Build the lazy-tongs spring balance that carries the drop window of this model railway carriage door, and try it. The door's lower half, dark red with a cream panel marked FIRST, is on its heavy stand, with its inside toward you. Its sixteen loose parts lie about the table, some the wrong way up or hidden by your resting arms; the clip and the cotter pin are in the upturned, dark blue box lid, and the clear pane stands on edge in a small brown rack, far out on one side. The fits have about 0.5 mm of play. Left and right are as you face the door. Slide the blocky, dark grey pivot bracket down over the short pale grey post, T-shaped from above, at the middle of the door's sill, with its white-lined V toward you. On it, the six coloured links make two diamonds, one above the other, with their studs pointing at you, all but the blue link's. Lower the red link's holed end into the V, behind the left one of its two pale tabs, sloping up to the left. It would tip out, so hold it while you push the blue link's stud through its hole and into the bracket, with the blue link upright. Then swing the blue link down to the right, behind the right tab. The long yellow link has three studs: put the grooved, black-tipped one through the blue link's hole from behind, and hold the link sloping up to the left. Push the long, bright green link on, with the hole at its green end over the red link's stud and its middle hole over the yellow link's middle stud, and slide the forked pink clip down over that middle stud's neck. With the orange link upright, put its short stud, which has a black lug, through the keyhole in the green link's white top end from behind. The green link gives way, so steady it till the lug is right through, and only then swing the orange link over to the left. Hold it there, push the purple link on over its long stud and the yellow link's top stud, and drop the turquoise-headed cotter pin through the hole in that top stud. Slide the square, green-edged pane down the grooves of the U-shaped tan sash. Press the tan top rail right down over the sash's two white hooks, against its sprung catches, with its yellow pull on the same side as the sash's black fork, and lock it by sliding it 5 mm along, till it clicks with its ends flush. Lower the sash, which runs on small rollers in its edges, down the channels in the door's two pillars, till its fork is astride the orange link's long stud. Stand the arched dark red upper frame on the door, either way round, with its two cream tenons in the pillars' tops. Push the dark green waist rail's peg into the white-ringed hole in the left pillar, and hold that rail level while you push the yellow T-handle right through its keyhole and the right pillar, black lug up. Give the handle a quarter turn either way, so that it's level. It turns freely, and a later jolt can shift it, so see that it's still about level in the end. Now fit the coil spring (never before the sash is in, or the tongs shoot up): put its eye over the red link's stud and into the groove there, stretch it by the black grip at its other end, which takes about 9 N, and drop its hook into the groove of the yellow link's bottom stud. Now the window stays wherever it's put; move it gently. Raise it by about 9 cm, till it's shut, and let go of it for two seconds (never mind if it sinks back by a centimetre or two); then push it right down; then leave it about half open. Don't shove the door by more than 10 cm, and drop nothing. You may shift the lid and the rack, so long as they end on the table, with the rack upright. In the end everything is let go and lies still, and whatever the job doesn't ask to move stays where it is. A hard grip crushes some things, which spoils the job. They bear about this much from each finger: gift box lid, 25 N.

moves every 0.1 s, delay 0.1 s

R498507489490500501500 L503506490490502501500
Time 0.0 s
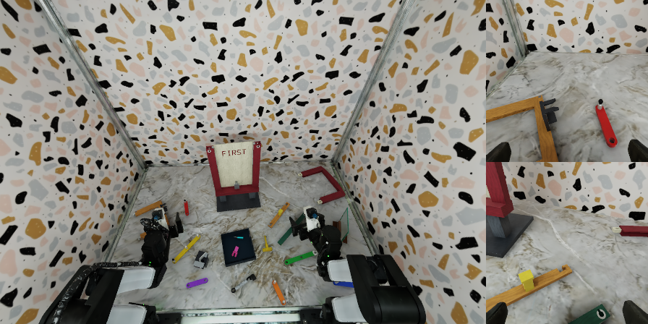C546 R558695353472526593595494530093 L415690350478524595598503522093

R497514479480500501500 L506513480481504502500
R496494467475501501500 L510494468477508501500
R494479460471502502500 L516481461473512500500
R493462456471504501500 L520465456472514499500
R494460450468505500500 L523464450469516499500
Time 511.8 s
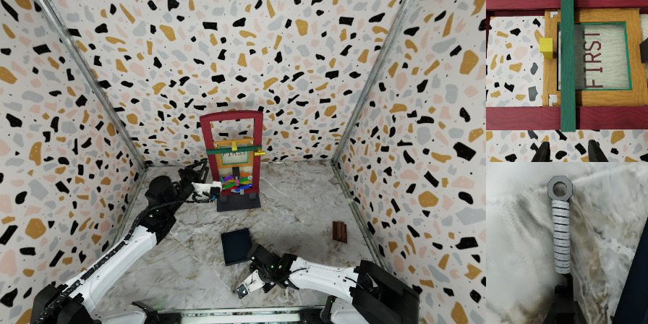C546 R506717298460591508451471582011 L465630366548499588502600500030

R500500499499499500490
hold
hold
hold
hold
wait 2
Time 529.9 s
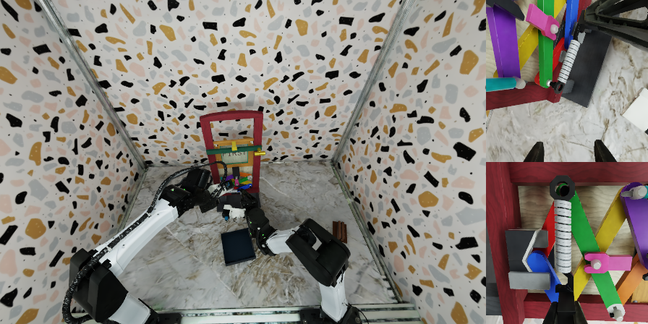C546 R498679373472505596499400505011 L470668358526580555542542419039

hold
hold
hold
hold
hold
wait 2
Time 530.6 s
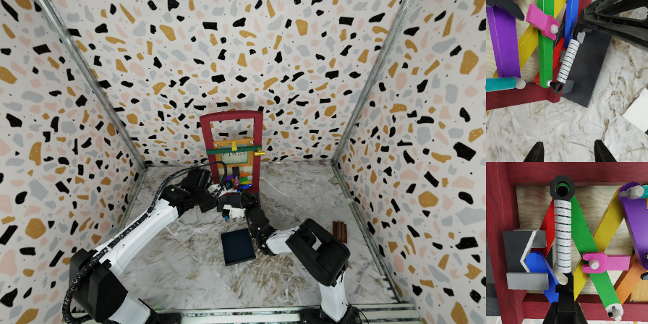C546 R498679373473505596500400505011 L470668358526580555542542419039

hold
hold
R501501500
R501501501
hold
hold
R501500501500499500490
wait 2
R500500501
hold
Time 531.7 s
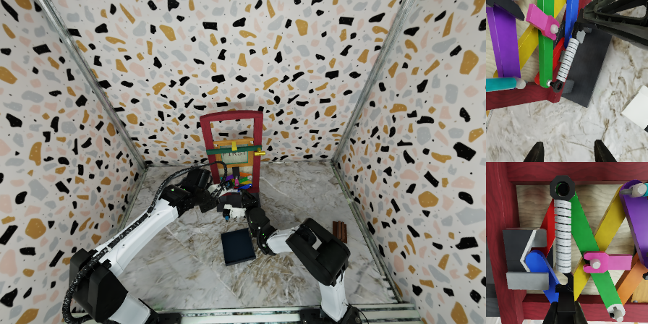C546 R498679374472505596500400505011 L470668358526580555542542419039

hold
R500500501
R500500502
hold
R500500502
R500500502
R500499503
R500499503
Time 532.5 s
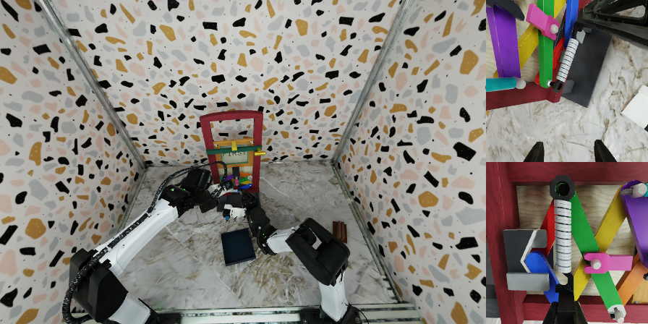C546 R498679374471505596500400505011 L470668358526580555542542419039

R500499503
R499499502
R499499503
R499499503
R499499503
R499499503
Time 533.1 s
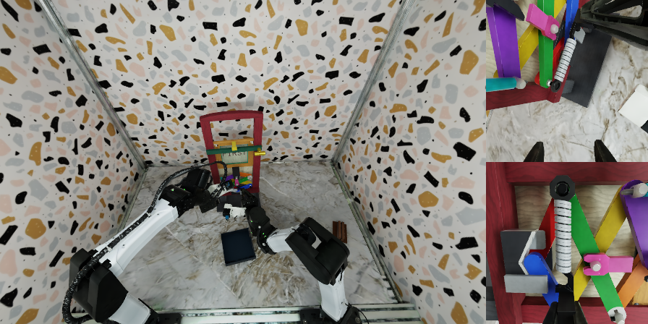C546 R498679375471504596500400504011 L470668358526580555542542419039

R498499503
R497499502
R497500501500502499490
R498500500500503499490
R498500500500504500490
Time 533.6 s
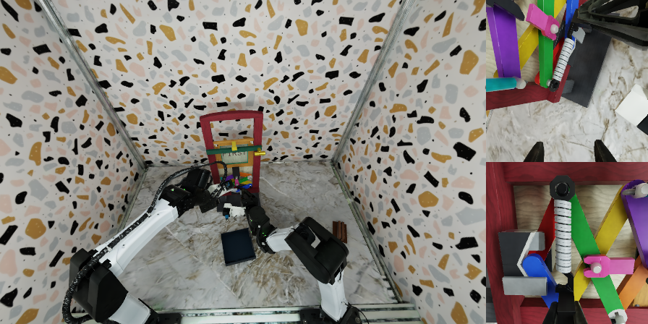C546 R497679375472504596500400504011 L470668358526580555542542419039

R499499499500505500490
R498499499500504500490
R498498499500503500490
R499499499
hold
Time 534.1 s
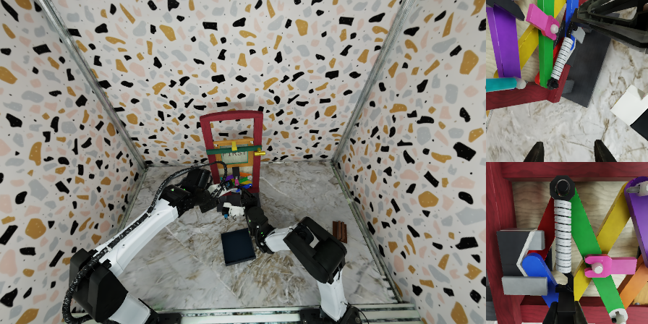C546 R498679375475504597500400504011 L470668358526580555542542419039

hold
hold
hold
hold
hold
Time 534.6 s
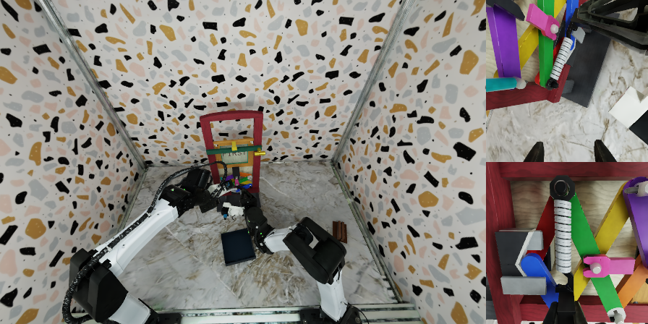C546 R497679375476504597500400504011 L470668358526580555542542419039

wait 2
R500500500
R502500500
R503500500500501500490
R504500501
R506500501
R507500501
R507500500
R507500500
R508500500
R508500500500500499490
R509500501
R510500501
R511500501
R511500501499499499490
R512500501
R512501501500499499490
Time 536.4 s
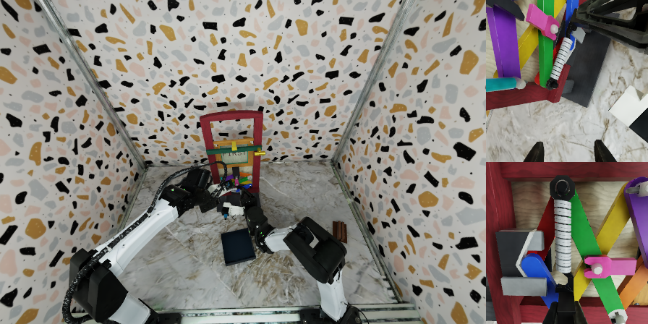C546 R497679376474504597500400504011 L470668358526580555542542419039

R512501500500499500490
R512500500
R511500500
R511500500
R511500499
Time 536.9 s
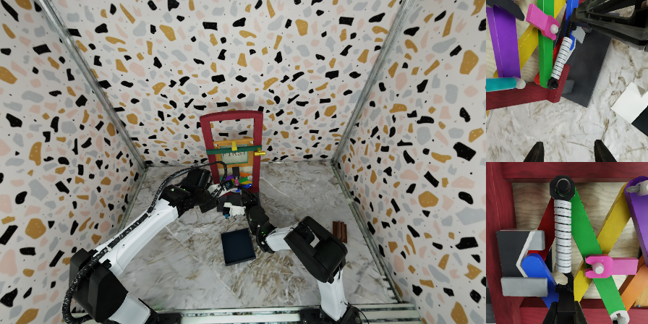C546 R498679376472504596500400504011 L470668358526580555542542419039

R510499500
R508499500
R506500500
R504500501
R504500501
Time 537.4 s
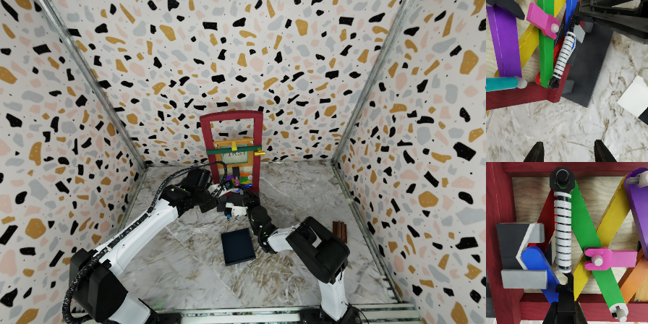C546 R499679375472504596500400504011 L470668358526580555542542419039

R503500501
R503500501
R503500501
R502500501
R502500501
R502500501
R502500501
R502500501
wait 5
R499500500
R498500499
R496500498
R495500498
R494500498
R493500498500502500490
R492500497
R491500498
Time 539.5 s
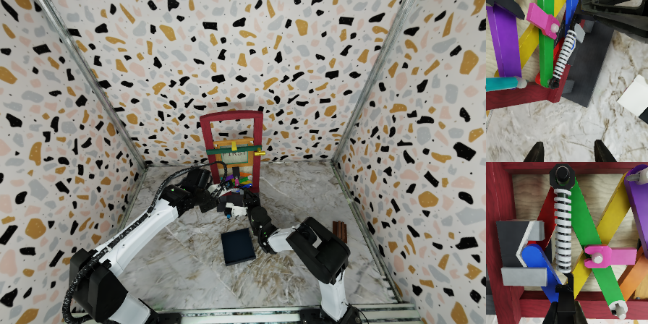C546 R500679375473504596500400504011 L470668358526580555542542419039

R490500498
R489500498500501500490
R488500498
R488500498
R488500498
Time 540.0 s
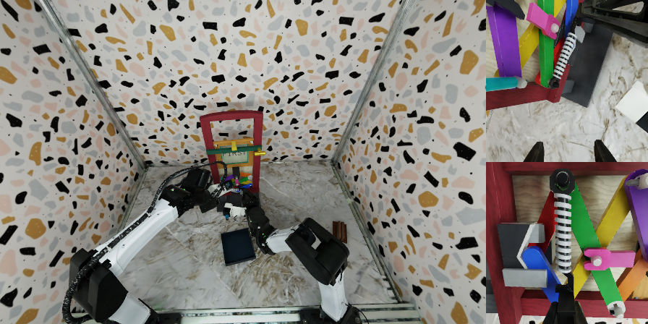C546 R499679375476504597499400504011 L470668358526580555542542419039

R489500498
R489500499
R489500499
R489500499
R489500499
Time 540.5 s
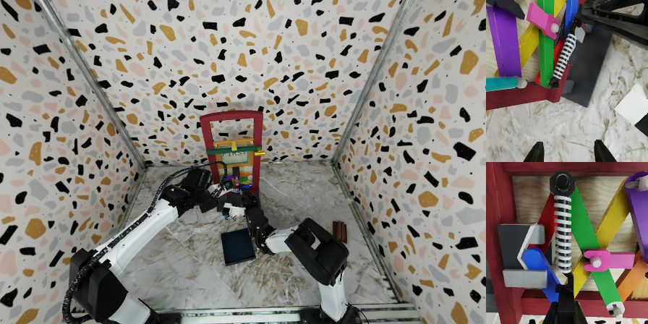C546 R499679374477505597499400505011 L470668358526580555542542419039

R491500499
R492500499
R493501499
R493500499
R494500498
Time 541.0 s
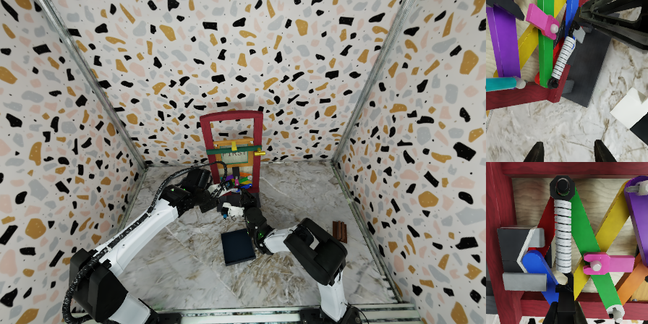C546 R498679375478504597499400504011 L470668358526580555542542419039

R495500498
R495500499
R496499499
R496499499
R497499499
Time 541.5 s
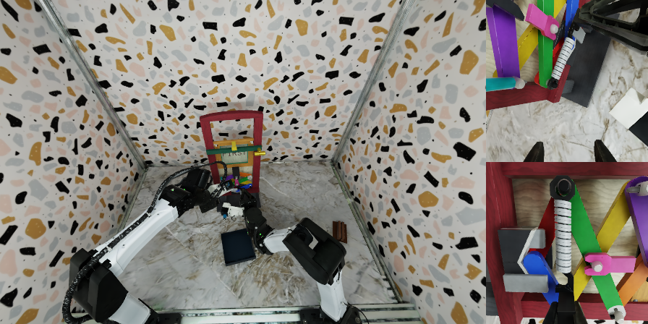C546 R498679375478504597499400504011 L470668358526580555542542419039

R497499499
R498499499
R498499499
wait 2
R500499500
R502499501
R503499502500501500490
R504500502
R504499502
R505499502
R506499503
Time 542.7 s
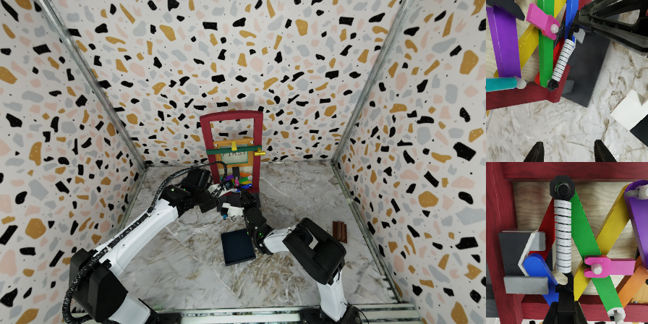C546 R497679375477504597499400504011 L470668358526580555542542419039

R507500503
R507499502
R508499502
R509499501
R510499501
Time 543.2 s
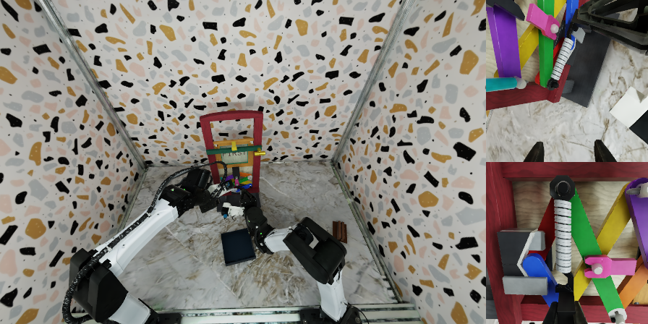C546 R497679375476504597500400504011 L470668358526580555542542419039

R510499501
R511499500500501499490
R511500501
R512500500
R512500501500501499490
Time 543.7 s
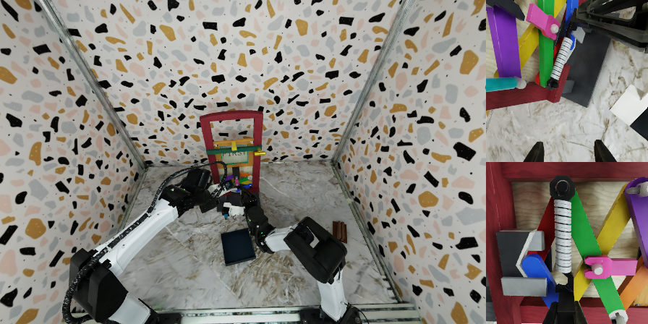C546 R497679376474504596500400504011 L470668358526580555542542419039

R512500501500500499490
R511500501
R511500500
R511500500
R511500500
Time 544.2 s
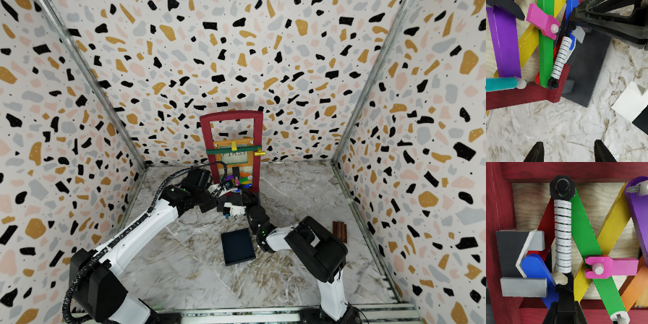C546 R498679376471504596500400504011 L470668358526580555542542419039

R511500500
R510500500
R509500501
R508500501
R506500501
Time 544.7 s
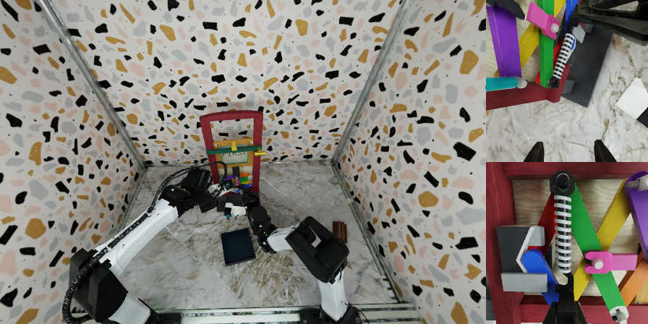C546 R499679376471504596500400504011 L470668358526580555542542419039

R505500501
R504501502
R504501501
R504501501
R504501501
R503501501
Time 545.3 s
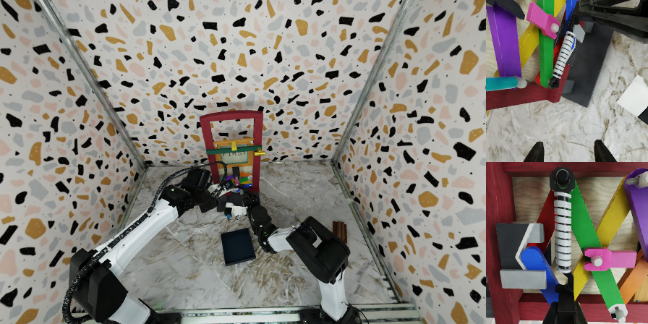C546 R499679376472504596499400504011 L470668358526580555542542419039

R503501501
R503501501
R503501501
R502501501
R502501501
R502501501
hold
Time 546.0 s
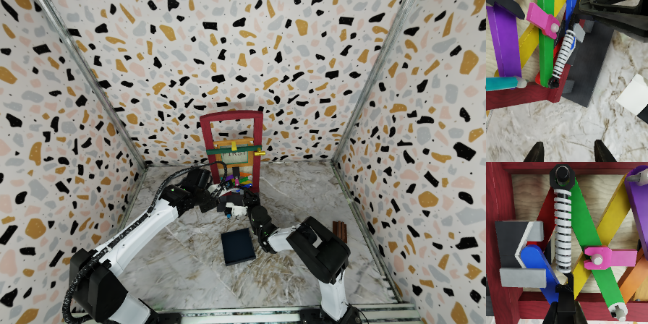C546 R500679376473504596499400504011 L470668358526580555542542419039

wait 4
R500501500
R498501499
R497501499
R496501498
R495501498
R493501498499501501490
R492501498
R491500498
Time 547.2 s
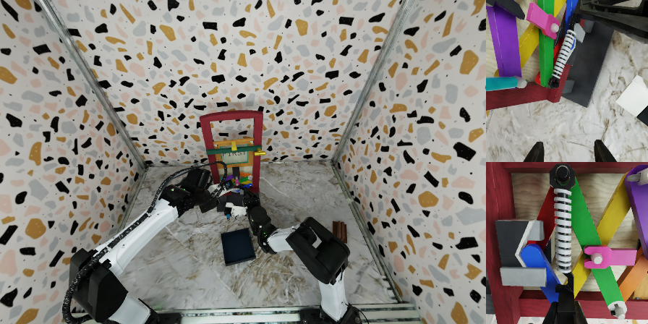C546 R500679375474504597499400504011 L470668358526580555542542419039

R490500498
R489500498500500500490
R488500497
R487500497
R487500498
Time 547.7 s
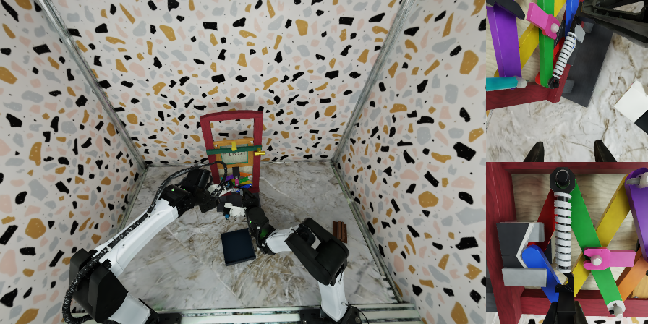C546 R499679375477504597499400504011 L470668358526580555542542419039

R487500499
R488500499
R488500499
R488500499500497501490
R488500499500497501490
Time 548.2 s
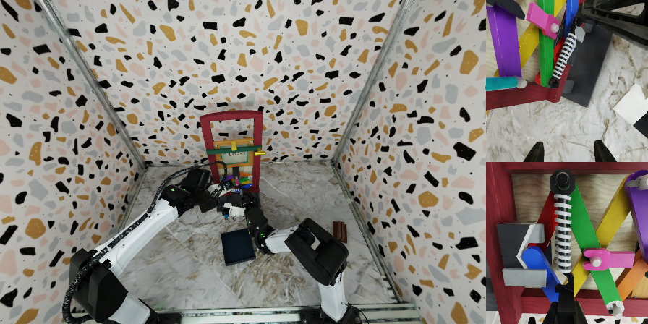C546 R499679374478505597499400504011 L470668358526580555542542419039

R489500499500497501490
R491501499501497501490
R493501499501497502490
R493501499501497502490
R493500498500497501490
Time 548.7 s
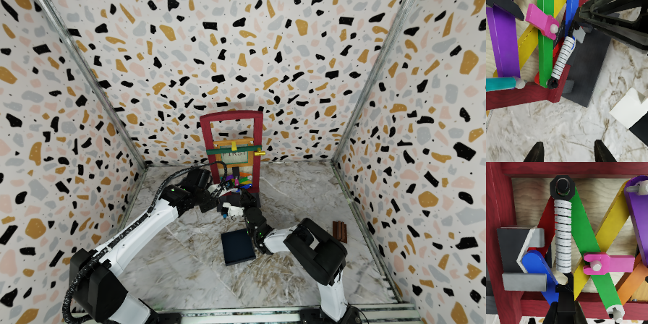C546 R498679375478504597499400504011 L470668358526580555542542419039

R494500498
R494499498
R495499498
R496499499
R496499499
R496499499
R497499499
R498499499
R498499499
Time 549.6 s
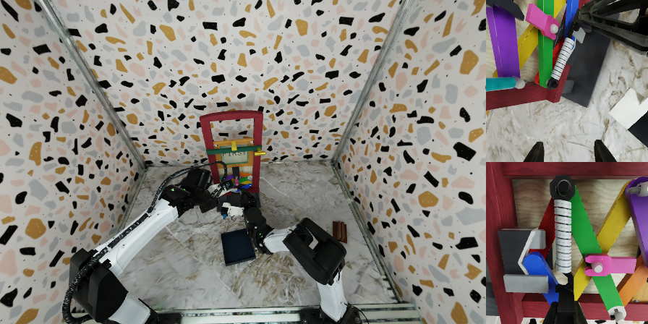C546 R497679375478505597499400505011 L470668358526580555542542419039

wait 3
R501499501
R503499502501500500490
R504499503
R504499502
R505499502
R506499503
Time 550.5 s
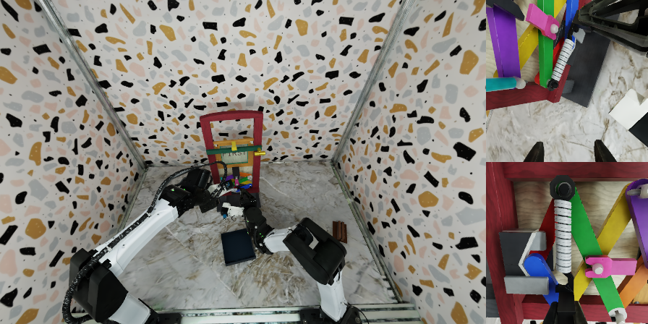C546 R497679375477505597500400505011 L470668358526580555542542419039

R507499502
R508499502
R509499502
R509499501
R510499501
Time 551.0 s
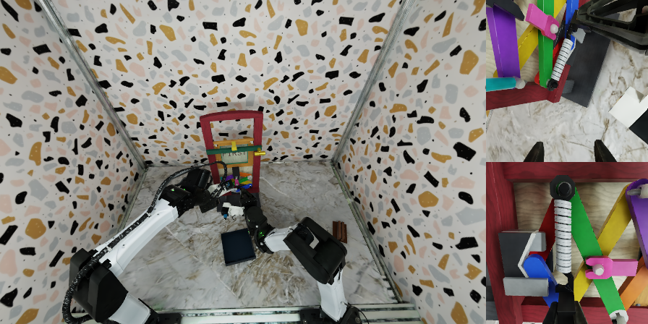C546 R497679375475505597500400505011 L470668358526580555542542419039

R511499500
R511499500
R512499500501502499490
R512499500
R512499501501501499490
